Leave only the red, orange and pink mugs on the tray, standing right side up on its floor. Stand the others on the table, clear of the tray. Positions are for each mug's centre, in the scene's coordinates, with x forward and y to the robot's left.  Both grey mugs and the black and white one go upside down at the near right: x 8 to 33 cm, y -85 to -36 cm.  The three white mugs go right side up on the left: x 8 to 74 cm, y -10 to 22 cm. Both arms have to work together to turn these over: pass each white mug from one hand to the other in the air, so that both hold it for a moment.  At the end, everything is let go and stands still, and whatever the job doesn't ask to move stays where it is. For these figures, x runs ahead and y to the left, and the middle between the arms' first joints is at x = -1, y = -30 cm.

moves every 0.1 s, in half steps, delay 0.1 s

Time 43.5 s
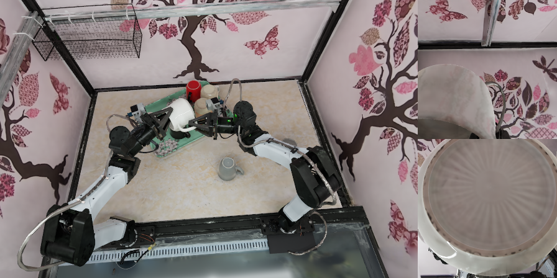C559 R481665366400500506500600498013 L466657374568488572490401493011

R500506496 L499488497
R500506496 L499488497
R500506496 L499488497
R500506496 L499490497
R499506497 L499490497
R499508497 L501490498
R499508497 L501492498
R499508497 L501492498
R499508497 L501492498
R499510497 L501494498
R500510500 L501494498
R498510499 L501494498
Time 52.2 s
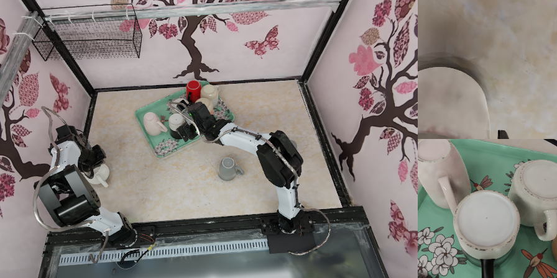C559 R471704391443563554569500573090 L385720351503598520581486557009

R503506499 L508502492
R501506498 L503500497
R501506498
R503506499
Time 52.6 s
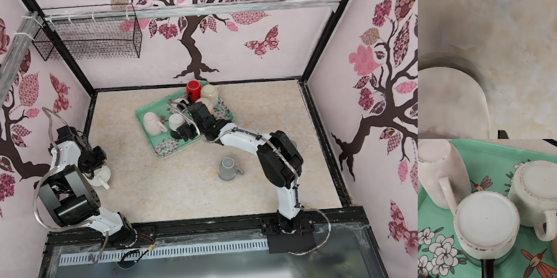C559 R471704391443563554569500573090 L386720350505598519581485557009

R501506498
R501506498
hold
hold
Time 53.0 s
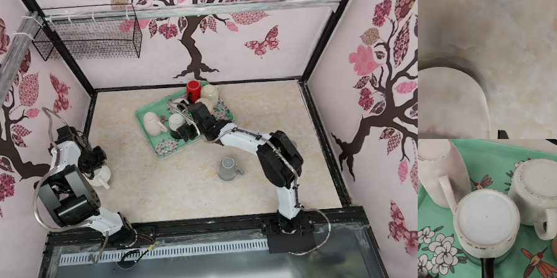C559 R471705391444563553569500573090 L386720350505598519581485557009

R490512509
R480524517
R462540534
R447554549
R440562555
R443560554
R450544546
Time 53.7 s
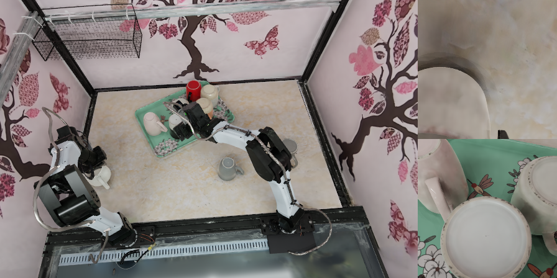C559 R465714397445565552569500573090 L386720350505598519581485557009

R455530540
R465520531
R470516524
R477514519
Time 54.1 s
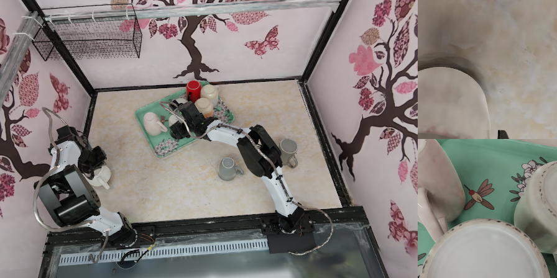C559 R461717400444565552569500573090 L386720350505598519581485557009

R480512516
R484512513
R484510513
R484512513
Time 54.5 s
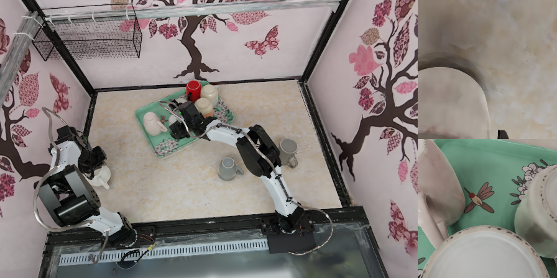C559 R460717401444564552569500573090 L385720350505598519581485557008

R484512513
R488512508502498501460 L500500500500500500538
R494508504503500499460 L500500500500500500538
R498502504503500499460 L500500500500500500527
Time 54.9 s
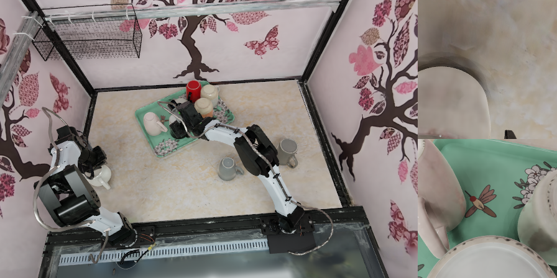C559 R458718402443564552568501573073 L385720350504598520581485557045

R500500504503500499460
R500502504501500498460
hold
L501472492
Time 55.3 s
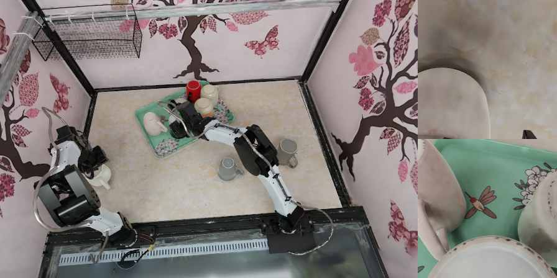C559 R458718402443563553569501573074 L385720350504598520581485557045

L499442487
L502444486
R510480491 L520432484506516502500
R519460486 L541428480510530502500
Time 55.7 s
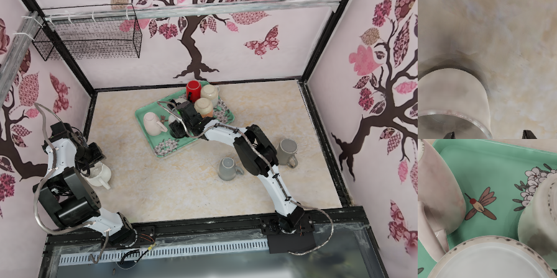C559 R458718402443563553569501573074 L384712351503597522581485557045

R543430470 L565422486514542502500
R567400454 L577416498520548504500
R586390445 L583434504518546503500
R584384451506500507490 L580450505514542502500
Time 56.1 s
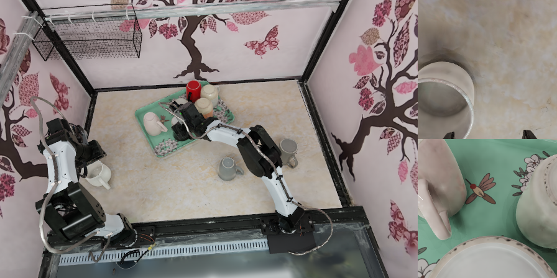C559 R467715395447569550568499573074 L393699351505594532592483536045

R579382466510502513490 L572460504513536501500
R558408481510502513490 L551472502509526499500
R558420481510502513490 L550470504511526500500
R562426476509500515490 L555468508513526501500
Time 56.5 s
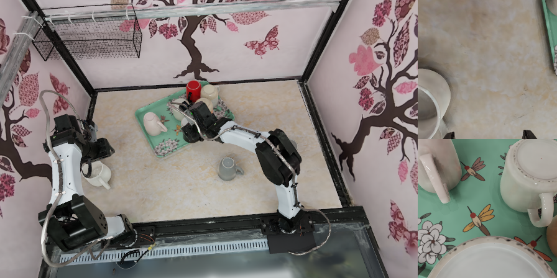C559 R476709391449569551569498572074 L399695352508593536595482525045

R577424467509500515490 L566462513516532503500
R553416481512498518490 L551468508513524501500
R553412483514498519490 L549466508514524502500
R553422477512496518490 L553468509514526504500
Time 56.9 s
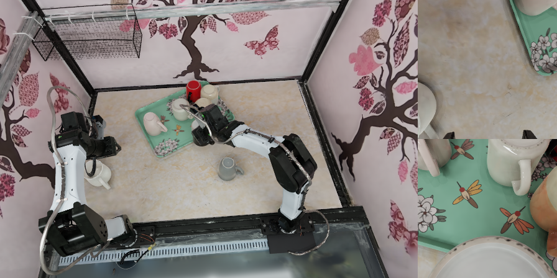C559 R488706386450570551570498571074 L408691354512591540598483511045

R571436465510496517490 L564464512516532504500
R551438476510498517490 L550468510514526502500
R553440477510498517490 L547466511516524503500
R553444472510496517490 L551464513516526503500
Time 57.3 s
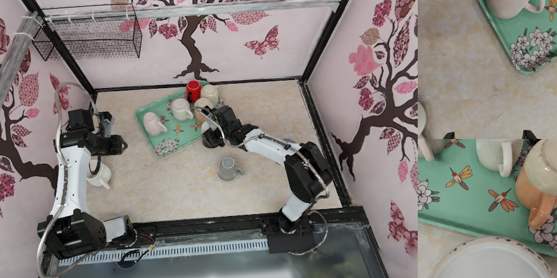C559 R498704383451570552571498570074 L414688355515589543599484500045

R570452462510496517490 L563458516520530504500
R552450474511496515490 L548462514518524503500
R549452475511494515490 L548464516518524503500
R549460471511494515490 L551462519520526504500
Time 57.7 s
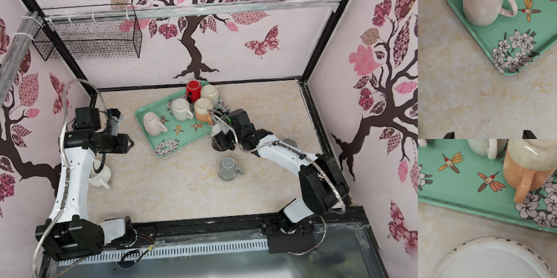C559 R508703378450569553572498570074 L421684356519587546598485487045

R566470461509494515490 L561456521523530503500
R550468469509494515490 L546462519521524502500
R545470471509494515490 L527472513516516503500
R548478468509492515490 L513478510513510501500
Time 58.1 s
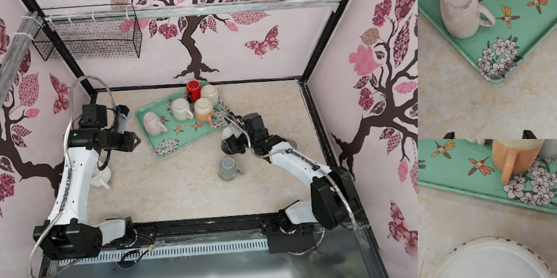C559 R519704374450568554572499569074 L428681358523585548596488476045

R564490457508492512490 L511482509511506500500
R546484467508492512490 L511482509511506500500
R537492468508490512490 L510482508511506500500
R536502465508488512490 L508484506509504499500
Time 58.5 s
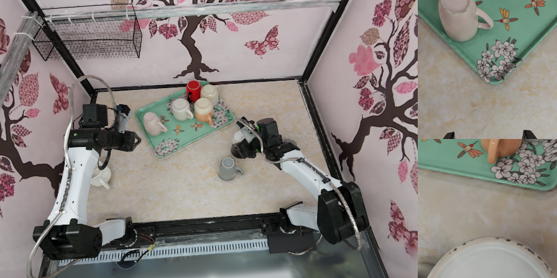C559 R531707369450568554573499568074 L429679358523584550596489474045

R544512462508490512490 L507488505506504500500
R531516472510492513490 L505494504
R510514482512490514490
R496512490513488514490
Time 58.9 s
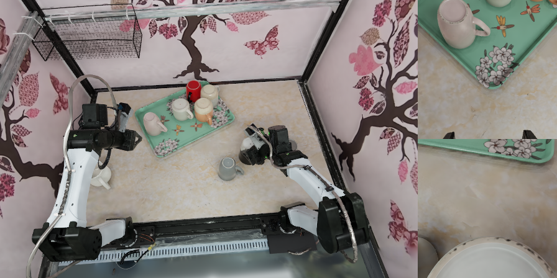C559 R538714365451570553574500568074 L429678359524582551595490472045

R493500497513490514490
R490494502513490514490
R488494504512492514490
R488496502512492514490
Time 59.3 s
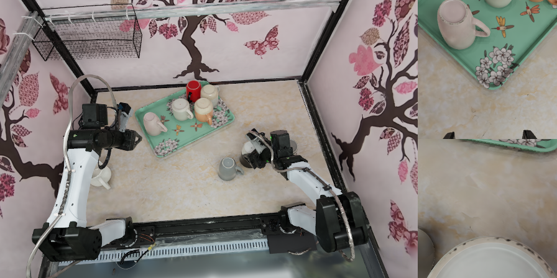C559 R539717365450568553573499569074 L429678359524582551595490472045

R488498497510492513490
R490498498510494513490
R489496500510494513490
R490500498508494512490
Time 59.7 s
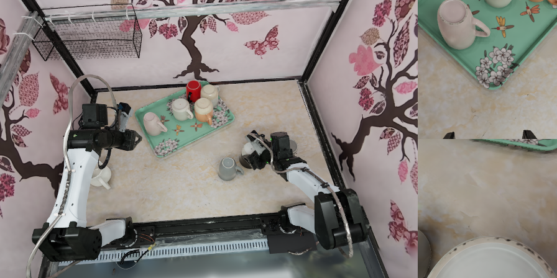C559 R539719365449566555572498569074 L429678359524582551595490472045

R491500496504494510490
R492500492502496510490
R496500490501496509490
R496500490501496509490
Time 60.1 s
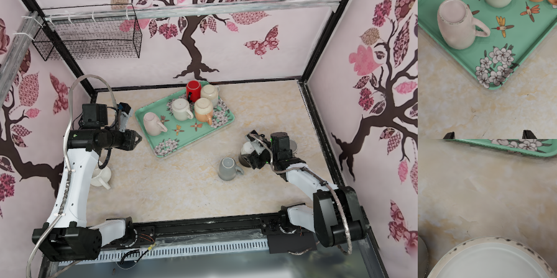C559 R539719366448565555572498570074 L429678359524582551595490472045

R496500490501496509490
R494500489501496507490
R494500489500496506490
R496500490
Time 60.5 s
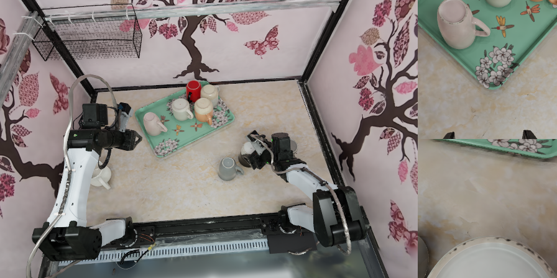C559 R539719365446563556571499570074 L429678359524582551595490472045

R496500490
R497500492
R498500495
hold
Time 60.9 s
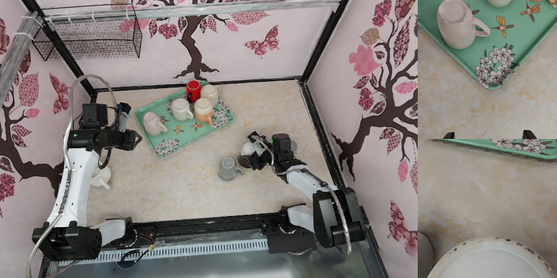C559 R538719364445563555570500571074 L429678359524582551595490472045

hold
hold
hold
hold
hold
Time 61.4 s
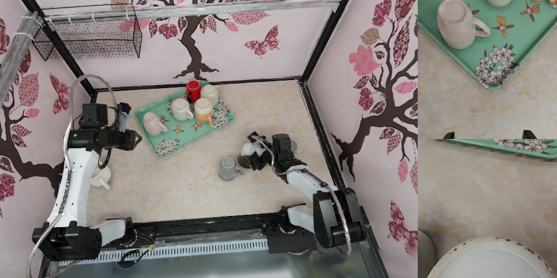C559 R538719364445563554570500571074 L429678359524582551595489472045

R500498500500500500520
R500498500500500500520
R500498500500500500518
hold
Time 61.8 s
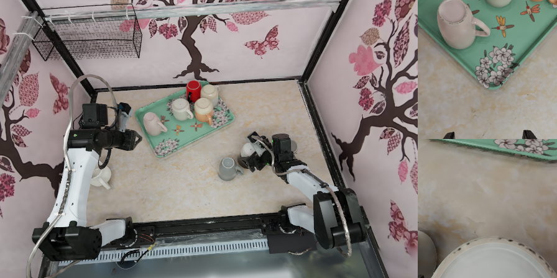C559 R538718364444562554570501572092 L429678359524582551595489472045

R504504502
R504504502
R501470503
R501438503
R471410516504500502500
R443404528507498505500
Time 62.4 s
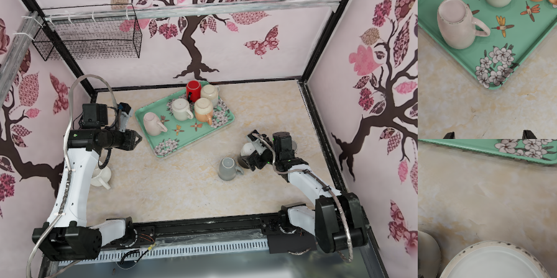C559 R537710366443561556570499572092 L429678359524582551595489472045

R423450528500500504500
R422488530497504503500
R427510539498508504500
R453502539503510503500
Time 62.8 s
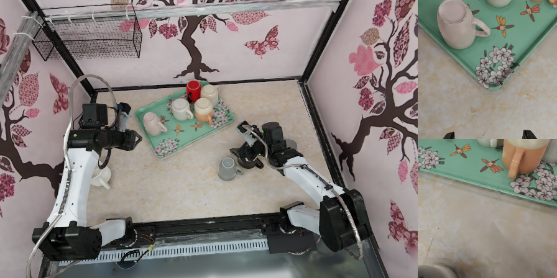C559 R523706367439561550565502576092 L429678359524582551595489472045

R449486550512510507500
R438480554516510509500
R421484558516508509500
R439486546514506508500
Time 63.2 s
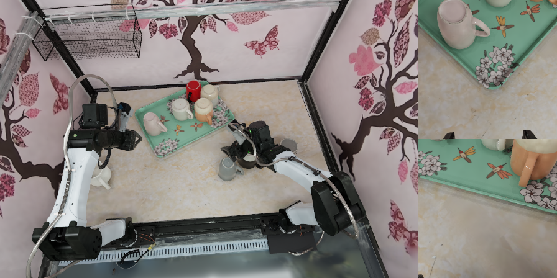C559 R512708371438560550564503576092 L429678359524582551595489472045

R440480549516508509500
R434480548517508511500
R417484554517506511500
R435484540513506510500
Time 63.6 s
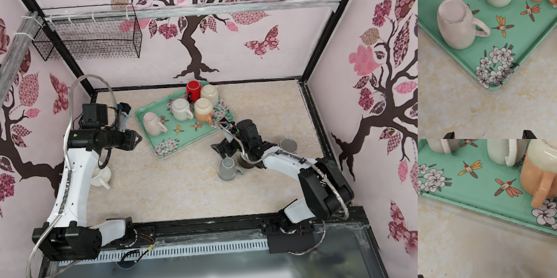C559 R503709375436557551564502577092 L429678359524582551595489472045

R436482543513508510500
R431478545515508511500
R413484548515506511500
R433488535513506510500
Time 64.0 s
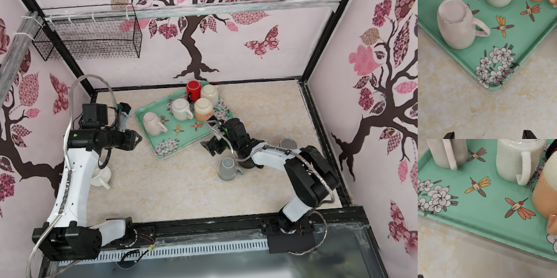C559 R493710379434554552563502578092 L429678359524582551595489472045

R437486536513506510500
R432484539512506512500
R413486546514506513500
R431488534512506512500
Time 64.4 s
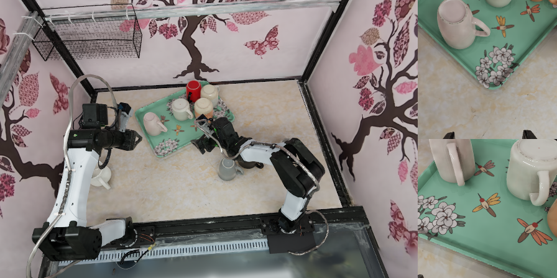C559 R482711382432551553562501578092 L429678359524582551595489472045

R433490530511506511500
R430488533512506512500
R411486541514506513500
R431488530511504509500
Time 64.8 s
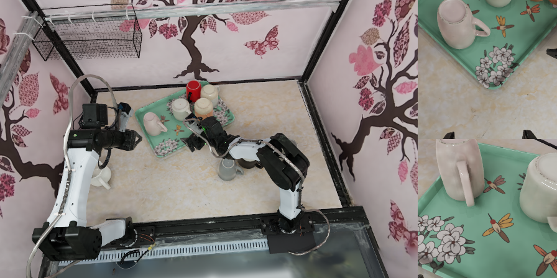C559 R471711385430548553561501579092 L429678359524582551595489472045

R434490529511504511500
R430490531511506511500
R418494535511506511500
R435496527510506508500
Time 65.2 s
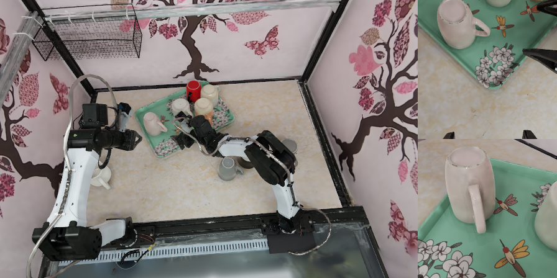C559 R460712389428544554560501580092 L429678359524583551595489472045

R444496520510506508500
R454494522508506508500
R455492524509506510500
R459496520508506508500
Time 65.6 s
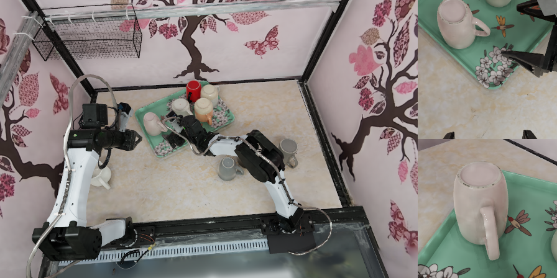C559 R452712390426541554559500581092 L429678359524583551595489472045

R465498516506506507500
R470496515506506507500
R474496515506506507500
R477498514504506506500
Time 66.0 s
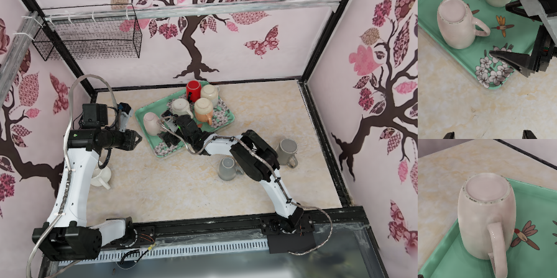C559 R447712392426540554558500581092 L429678359524583551595489472045

R475500513505506504500
R475500513505506504500
R481500509505506504500
R488504508503506503500
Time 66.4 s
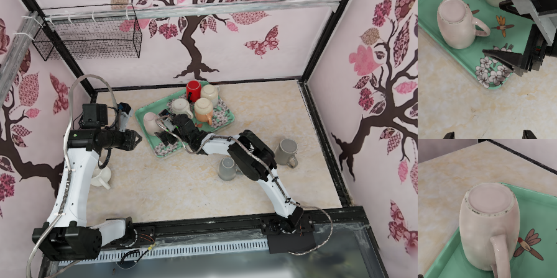C559 R445712392425538554558500581092 L429678359524583551595489472045

R492504508503506503500
R494504508503508503500
R494502508503508503500
R494502508503506503500
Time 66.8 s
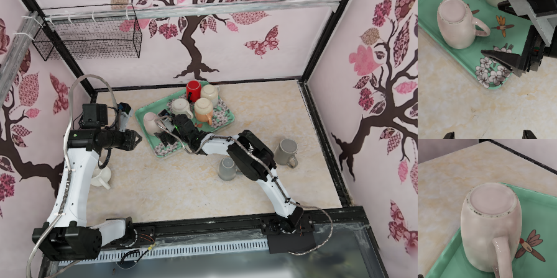C559 R445712392425538554559500581092 L429678359524583551595489472045

R492500508503506503500
R495494507
R496490505
R497488503
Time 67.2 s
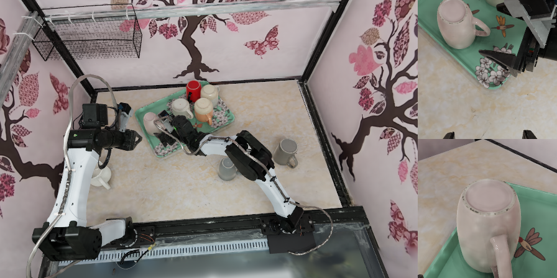C559 R444713393427538556561500579092 L429678359524583551595489472045

R499492502
hold
hold
hold
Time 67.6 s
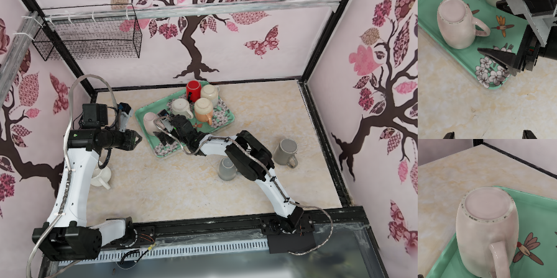C559 R443712394426536557561500579092 L429678359524583551595489472045

hold
R487506510
R474510521
R454522537
R447540543496498494500
R447554543493498491500
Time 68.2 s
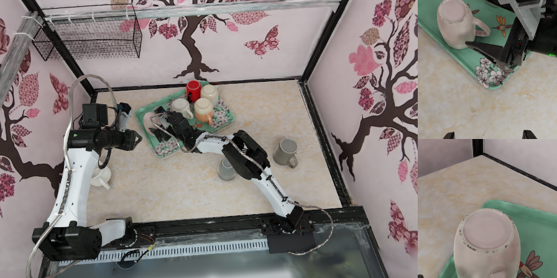C559 R436710399425531558561500579092 L429678359524583551595489472045

R451560540491498490500
R463556530492498488500
R473548523494498489500
R486542513494500489500
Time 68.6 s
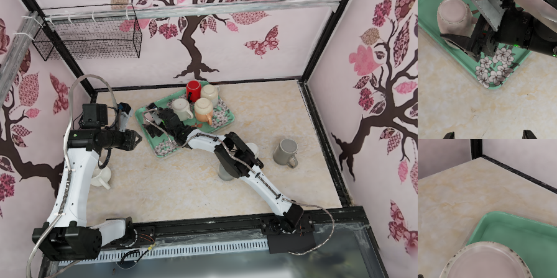C559 R427716406425532558561500579092 L429678359524583551595489472045

R492534510493500491500
R498530504495498491500
R501526498495498491500
R503524497495498491500
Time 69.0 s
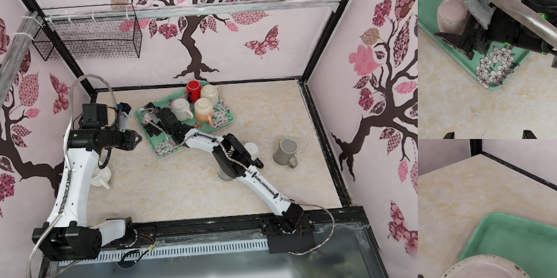C559 R426717407426534558561500579092 L429678359524583551595489472045

R503522497496498494500
R503520497496498494500
R503520499496498494500
R504520500496500494460
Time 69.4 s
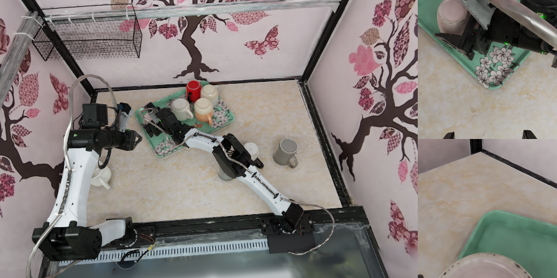C559 R426718407426535557561500579084 L429678359524583551595489472045

R503516499498500495460
R503508499499500497460
R503508499499500497460
R504508500499500497460
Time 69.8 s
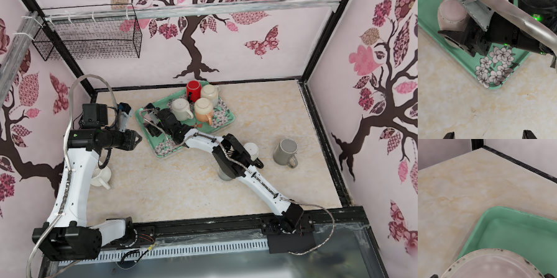C559 R426719407426536557561500579072 L429678359524583551595489472045

R503508499499500497460
R503508499 L506500502499496487500
R503508499 L512502507497494475500
R513490490 L520502509498492464500
R522472483 L522504514496492457500
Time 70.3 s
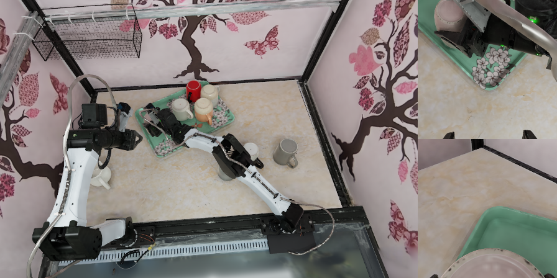C559 R426719407426536557561500579072 L430678359529581551595483474045

R532456475491502507490 L526504515497492455500
R538438471484504517490 L527502518498492454500
R539428475477508529490 L528500516499492452500
R535418478472512540490 L527496518499490452500
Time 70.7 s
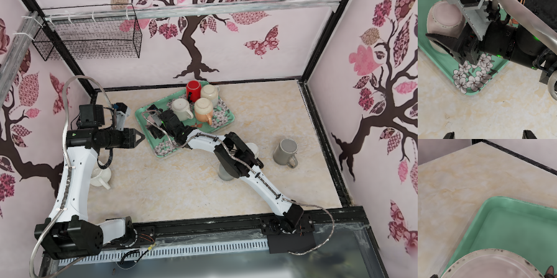C559 R432718402427539556562505578072 L433679360541576550591464479045

R535408484470514550490 L529496519499492452500
R535402489470514557490 L529494519499492450500
R536396491470514561490 L529494519499492450500
R536388491471514564490 L527494518501492451500
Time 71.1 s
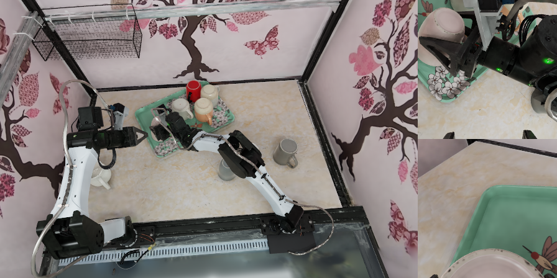C559 R439717399426537556566530569072 L436680362555566551581443486045

R538384492473514565490 L527490518501492451500
R536378491474514567490 L525488519501492451500
R535372493476514568490 L525484519503492451500
R537366494478514569490 L525482519503492451500
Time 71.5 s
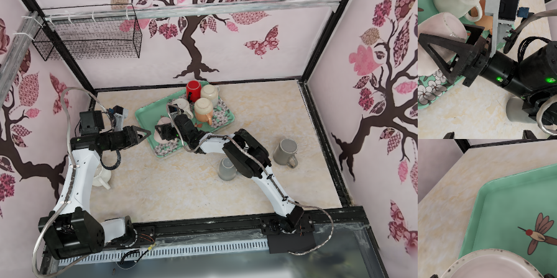C559 R446716397425535556565554554072 L440682364565555553568427493045

R539360495481514572490 L525480517503492451500
R538352497484516574490 L523474516505492452500
R523350503495512563490 L517470511508496464500
R508348508508506553490 L512468507510498476500
